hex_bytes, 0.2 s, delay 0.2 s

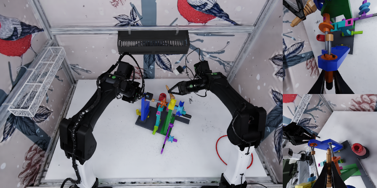R 151 636 559, -87 48 12, 45 66 59, 10. L -14 639 533, 47 81 35, -32 53 -78, 21. Camera 876, 0 76 65, 100 0 0

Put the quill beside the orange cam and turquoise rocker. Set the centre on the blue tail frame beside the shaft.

800800800800800800F187EA7FF7FD86E7F180DD6A
